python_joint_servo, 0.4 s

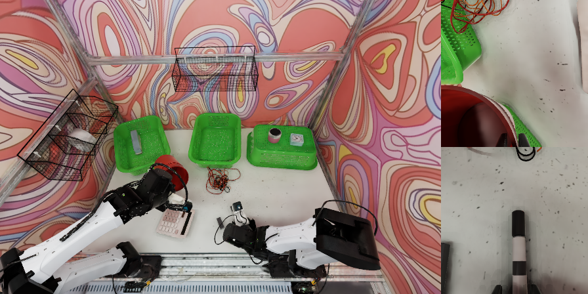R joints 75 78 19 -1 37 46, 163 -96 23, 68 22 -70, 31 -95 0, 21. L joints -40 58 47 -44 -16 83, 233 164 172, 60 -15 -78, -68 41 -60, 7. Camera -122 -52 853, 65 3 -76, 0 -100 -3
right.servo_j([1.303, 1.363, 0.325, -0.019, 0.638, 0.801])
right.gripper.move(0.021)
left.servo_j([-0.705, 1.011, 0.822, -0.766, -0.282, 1.444])
left.gripper.move(0.007)

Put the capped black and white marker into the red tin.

right.servo_j([1.291, 1.368, 0.311, -0.009, 0.611, 0.775])
right.gripper.move(0.006)
left.servo_j([-0.705, 1.011, 0.823, -0.766, -0.282, 1.444])
left.gripper.move(0.000)
